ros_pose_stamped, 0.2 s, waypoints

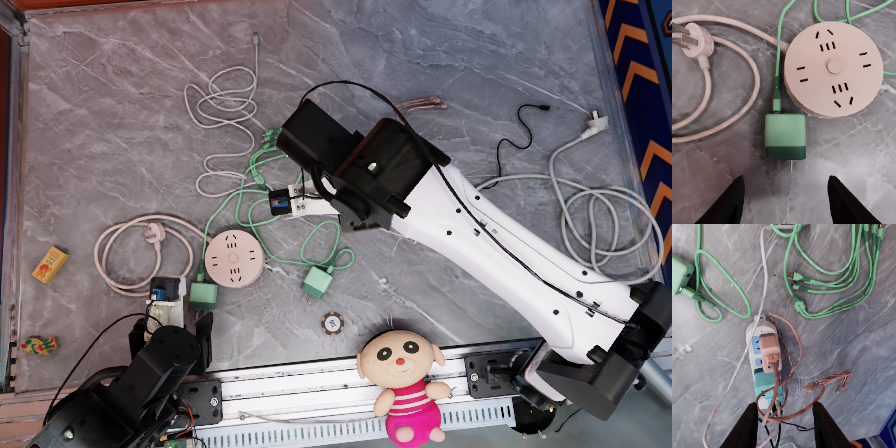R 293 -43 173, 22 -3 -97, 97 8 22, 39. L 137 236 71, 52 -9 -85, -16 -99 0, 59. Camera 139 5 768, 18 -2 -98, -9 -100 0
right_pose: {position: {x: 0.2935, y: -0.0434, z: 0.1728}, orientation: {x: 0.676, y: 0.728, z: 0.067, w: 0.091}}
right_gripper: {position: 0.0385}
left_pose: {position: {x: 0.1374, y: 0.2356, z: 0.0706}, orientation: {x: 0.958, y: -0.078, z: 0.275, w: 0.025}}
left_gripper: {position: 0.0593}

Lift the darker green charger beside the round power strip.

right_pose: {position: {x: 0.2972, y: -0.0405, z: 0.1782}, orientation: {x: 0.683, y: 0.719, z: 0.088, w: 0.092}}
right_gripper: {position: 0.0381}
left_pose: {position: {x: 0.1372, y: 0.2353, z: 0.0704}, orientation: {x: 0.958, y: -0.082, z: 0.273, w: 0.025}}
left_gripper: {position: 0.0598}
